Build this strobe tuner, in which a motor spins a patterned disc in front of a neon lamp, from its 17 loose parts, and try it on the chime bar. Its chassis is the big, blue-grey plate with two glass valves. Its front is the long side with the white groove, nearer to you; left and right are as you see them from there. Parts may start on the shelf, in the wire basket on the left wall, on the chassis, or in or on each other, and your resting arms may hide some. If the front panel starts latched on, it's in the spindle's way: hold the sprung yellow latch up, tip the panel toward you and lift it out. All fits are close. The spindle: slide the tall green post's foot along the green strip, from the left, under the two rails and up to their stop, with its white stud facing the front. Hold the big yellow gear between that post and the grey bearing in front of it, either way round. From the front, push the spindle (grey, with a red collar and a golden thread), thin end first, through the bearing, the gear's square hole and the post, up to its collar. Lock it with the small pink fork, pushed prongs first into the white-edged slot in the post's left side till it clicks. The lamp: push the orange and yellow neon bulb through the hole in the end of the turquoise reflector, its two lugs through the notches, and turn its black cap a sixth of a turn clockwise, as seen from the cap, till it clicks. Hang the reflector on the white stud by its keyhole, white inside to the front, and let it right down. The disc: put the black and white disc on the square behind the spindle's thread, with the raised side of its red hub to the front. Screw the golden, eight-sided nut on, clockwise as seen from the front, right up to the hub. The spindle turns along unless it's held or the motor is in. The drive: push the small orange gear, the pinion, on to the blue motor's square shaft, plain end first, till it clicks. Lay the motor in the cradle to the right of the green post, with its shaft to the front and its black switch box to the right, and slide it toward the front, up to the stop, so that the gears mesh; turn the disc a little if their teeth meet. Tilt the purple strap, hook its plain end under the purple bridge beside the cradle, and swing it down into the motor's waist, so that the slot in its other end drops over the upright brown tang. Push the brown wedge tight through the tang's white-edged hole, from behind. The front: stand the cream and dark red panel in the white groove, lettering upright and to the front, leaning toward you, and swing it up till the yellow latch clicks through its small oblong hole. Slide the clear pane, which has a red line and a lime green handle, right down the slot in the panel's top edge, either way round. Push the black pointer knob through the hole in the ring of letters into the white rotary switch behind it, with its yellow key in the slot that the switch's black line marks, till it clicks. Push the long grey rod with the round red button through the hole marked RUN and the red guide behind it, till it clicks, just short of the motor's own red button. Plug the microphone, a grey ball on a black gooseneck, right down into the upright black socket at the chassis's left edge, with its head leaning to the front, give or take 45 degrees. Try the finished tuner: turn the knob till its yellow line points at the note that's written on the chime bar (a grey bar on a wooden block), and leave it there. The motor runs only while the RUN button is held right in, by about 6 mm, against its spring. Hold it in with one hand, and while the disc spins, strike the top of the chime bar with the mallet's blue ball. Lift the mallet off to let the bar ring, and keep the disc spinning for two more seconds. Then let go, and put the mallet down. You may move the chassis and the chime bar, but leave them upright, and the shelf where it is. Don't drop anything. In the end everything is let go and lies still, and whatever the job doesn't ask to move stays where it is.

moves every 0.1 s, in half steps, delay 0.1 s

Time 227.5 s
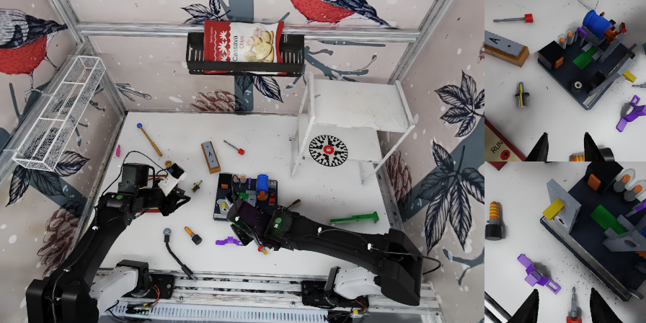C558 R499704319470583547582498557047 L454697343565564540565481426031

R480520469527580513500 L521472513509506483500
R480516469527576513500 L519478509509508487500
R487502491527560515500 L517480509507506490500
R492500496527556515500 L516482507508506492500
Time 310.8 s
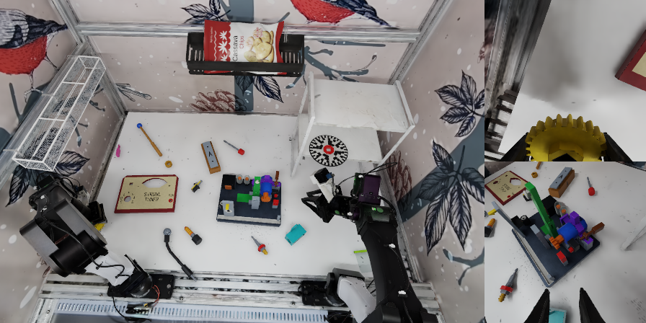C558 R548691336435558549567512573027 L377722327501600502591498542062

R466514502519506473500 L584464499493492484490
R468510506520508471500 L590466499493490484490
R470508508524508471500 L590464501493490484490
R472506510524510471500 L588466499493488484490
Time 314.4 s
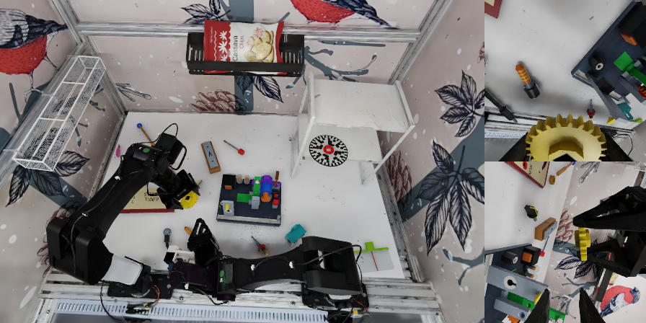C558 R470693318479524595473405518027 L460695336536593493579474556063

R481478511520506491500
R483482513518508493500
R487486517516508493500
R489488517514508495500
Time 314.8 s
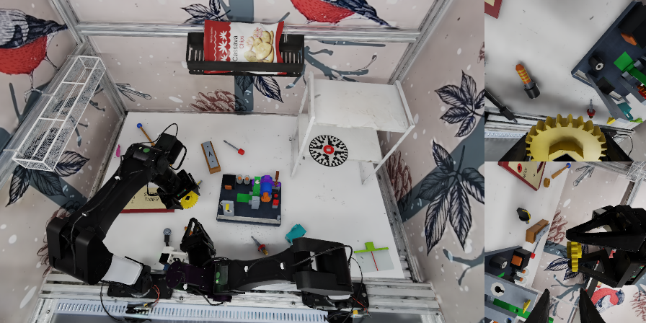C558 R465692319478519596467406511027 L460695336536593493579474556063

R491490519514508495500
R491490521514510495500
R495490518512510497500
R501492514510510499500
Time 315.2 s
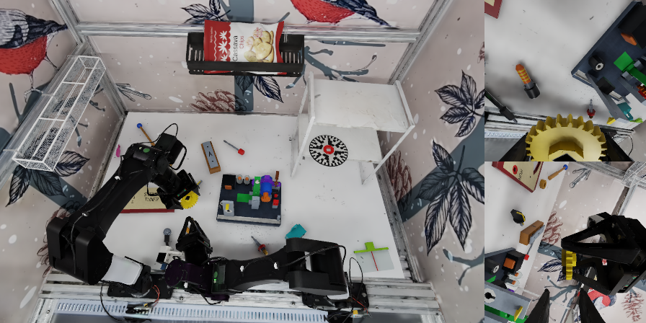C558 R462692320477516596464407507027 L460695336536593493579474556063

R505490512508510502500
R509492510506512502500
R511498509506512502500
R511498509504512502500
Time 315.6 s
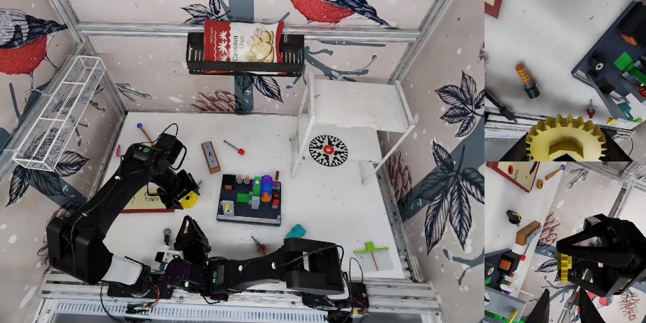C558 R462691320478514596464407506027 L460695336536593493579474556063

R509500510504510500500
R506498506502506500500
R504498504
R500500500
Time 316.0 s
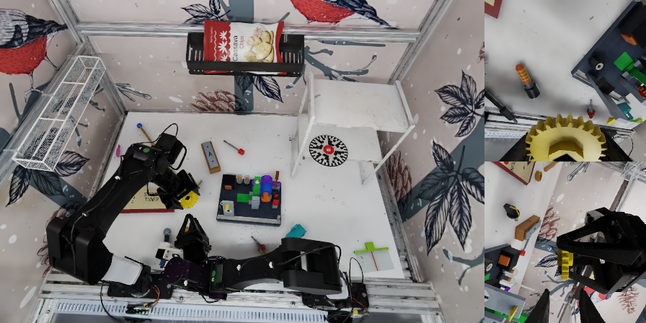C558 R463691322482513598464407506027 L460695336536593493579474556063

hold
hold
R497502518500500500500
R496502532
R496504536500502500500
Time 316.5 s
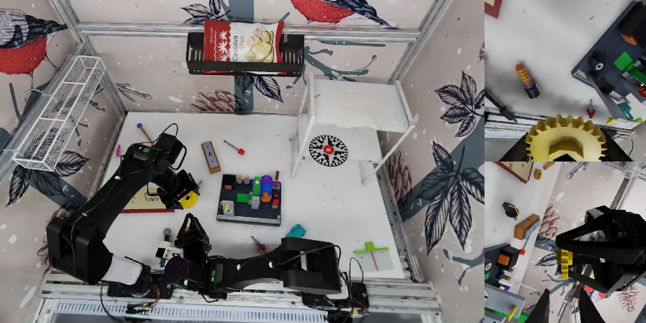C558 R464691324484512598464407506027 L460695336536593493579474556063

R490504533
R483502523
R483504519498492500500
R485502513498492500500
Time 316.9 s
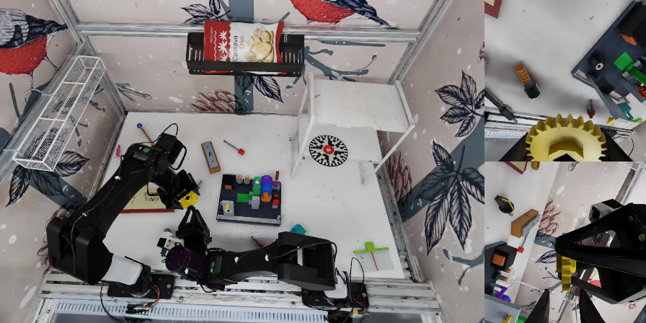C558 R464691329487512598464407506027 L460695336536593493579474556063

R485504511498492500500
R485504511498492500500
R483504513498492500500
R485506515498492500500
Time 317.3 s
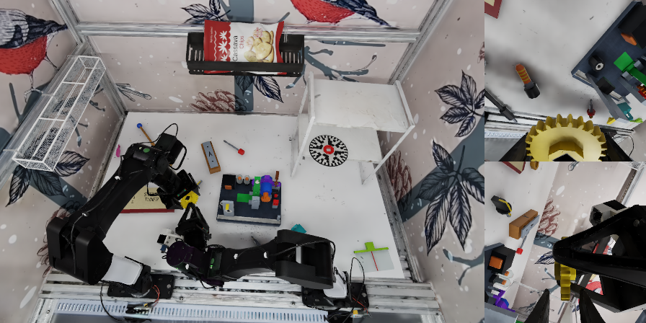C558 R464691332487512598464407506027 L460695336536593493579474556063

R485504511498492500500
R486504505498492502500
R486502501498492502500
R486502499498492502500
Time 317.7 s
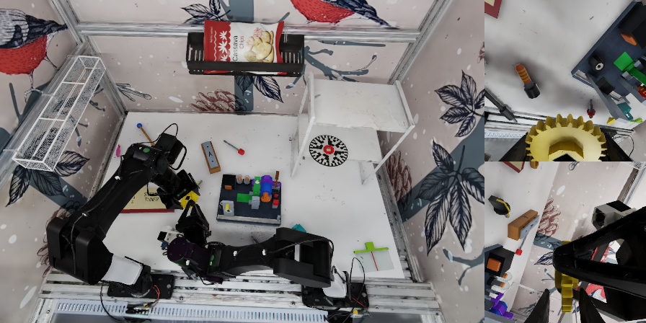C558 R463691333487512598464407506027 L460695336536593493579474556063

R488502499498492500500
R488502499498492500500
R490502499498494500500
R494502498
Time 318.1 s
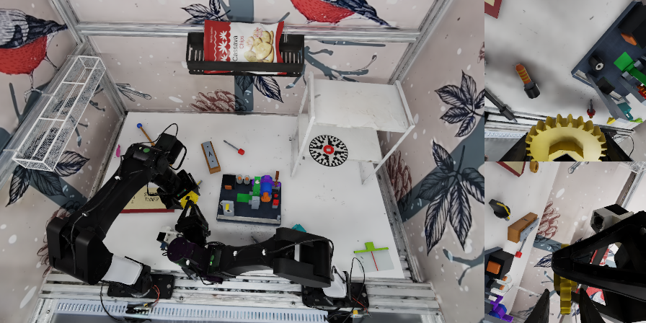C558 R462692333484513598464407506027 L460695336536593493579474556063

R496500500
hold
hold
hold
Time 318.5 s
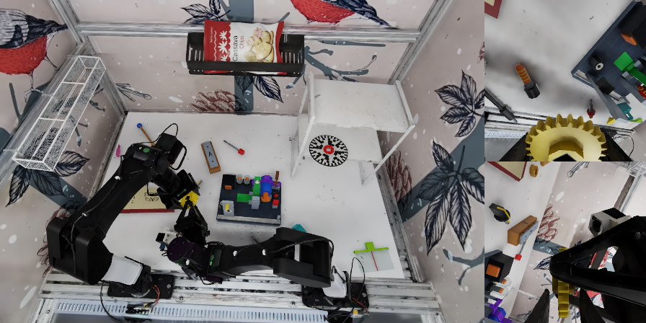C558 R461692333483513598464407506027 L460695336536593493579474556063

R502502500500500500472
R502502500500500500472
R502502500500500500490
R502500500500500500493
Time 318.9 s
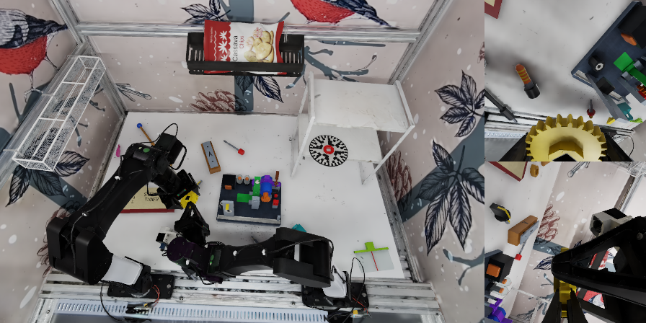C558 R461692333483513598464407506008 L460695336536593493579474556063

R502500500500500500493
R502500500500500500493
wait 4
L500502500500500500514
L500500500500500500513
L500500498500500500512
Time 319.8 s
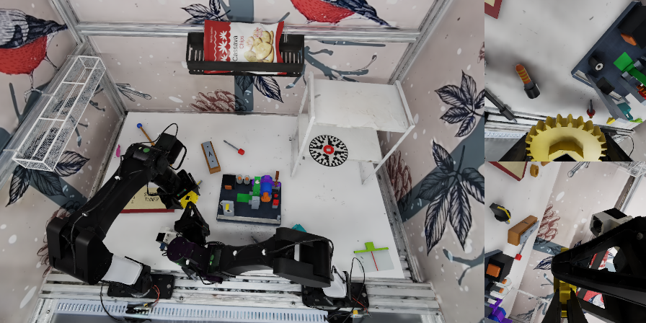C558 R461692333483513598464407506008 L460695336536593493579474556074

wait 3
L490480501
L482460503
L476438505
L472430506502500500500
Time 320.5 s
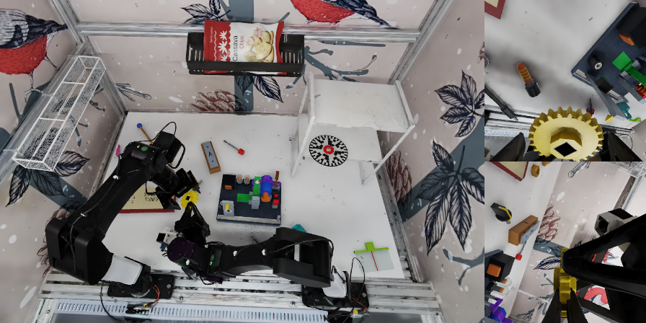C558 R462692333483513598464407506008 L458690337537593495578472556074

R528490500502494502493 L484442503506506494460
R558484501504486502493 L496456502509514489460
R578472504506480504493 L506464506513518483473
R571438516509474514493 L511460511519520479493
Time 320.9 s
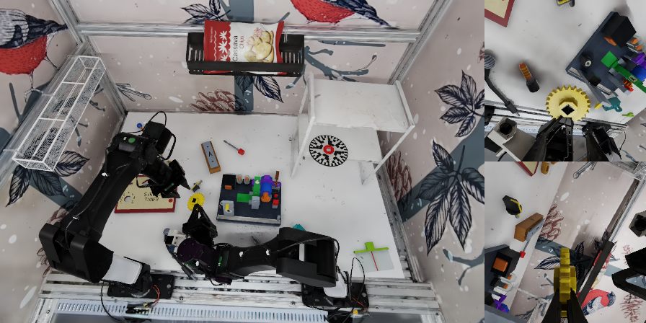C558 R471696333480515597458409505008 L457684338539592497579468553032

R555418525513468521493 L511454517523522475500
R548418527513464519493 L513450517527522474500
R542420530517462517493 L515446519531524472500
R536420530519458517493 L515444519533526472500
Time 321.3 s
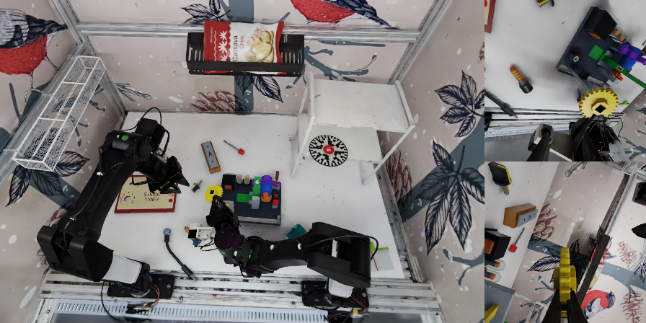C558 R483689338469510595463407498008 L457680340547588499579458545029

R526424527519460517493 L515442521533524472500
R521420525521456517493 L515436525536524470500
R517416525525454519493 L515434525538526468500
R511424517523458517493 L515440523535524472500
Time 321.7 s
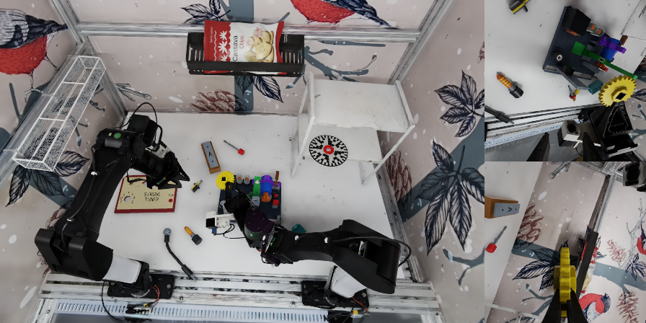C558 R493680347454501589471405486008 L458674343558581503577444531029

R509418518527454519493 L517436525538526468500
R509410516529450520493 L520432527540528466500
R511398517533448524493 L520428531544532462500
R511390513538446528493 L522426535546534459500
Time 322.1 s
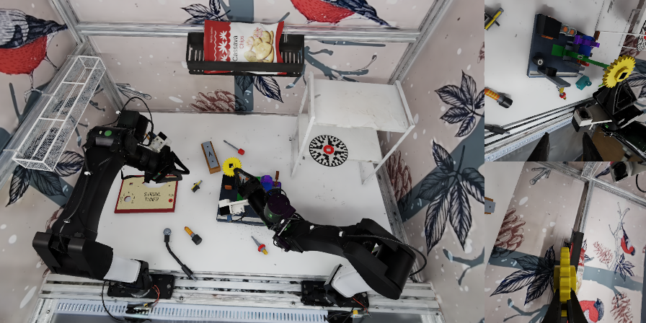C558 R499673356442490581479406474008 L459667346569572508570430514029

R496382498540444530493 L524428533546534459500
R486376495540444532493 L526428531544534460500
R467372480540446532493 L528426527546534459500
R458372468540448532493 L530424526546534457500
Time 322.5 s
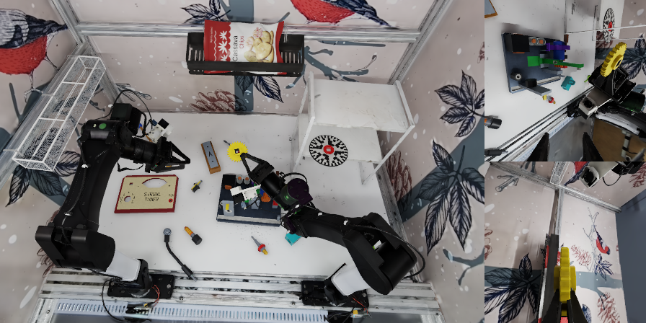C558 R501660360429472564498409458008 L462659351581558508558419492029

R466400466530460526493 L523440515534526466500
R478432471521474517493 L527440515534526466500
R489460479513484511493 L529436514536528464500
R493474488508492508493 L535432518540530462500
